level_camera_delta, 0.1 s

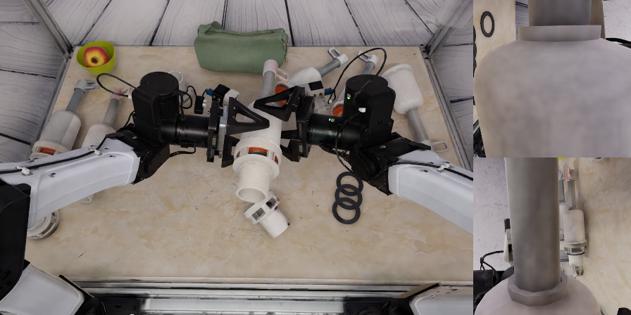R 49 484 332, -90 26 34, 21 96 -17, 85. L 31 471 289, 99 11 -6, 12 -99 12, 71. Camera 695, -1 88 47, 100 1 0

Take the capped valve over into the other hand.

R533488481500496501501 L500501503499498501483
